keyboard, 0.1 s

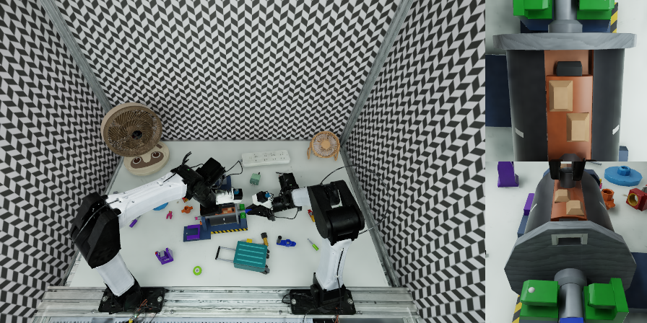R 20 796 406, -95 30 -9, -13 -9 99, 12. L -95 748 388, 28 96 8, 12 4 -99, 11. Camera 871, -1 77 64, 100 1 0

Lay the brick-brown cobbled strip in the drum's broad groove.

R> x12 L> d3 x11
